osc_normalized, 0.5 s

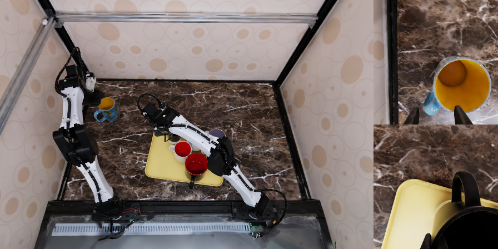R 357 95 113, 37 3 -93, 16 -99 4, 7. L 483 441 165, 37 4 -93, 1 -100 -3, 37. Camera -105 20 997, 48 -2 -87, -1 -100 2

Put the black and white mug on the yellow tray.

[-0.001, 0.001, -0.033, -0.019, 0.011, -0.003, 1.00, 0.011, 0.005, -0.040, -0.007, 0.003, 0.005, 0.19]
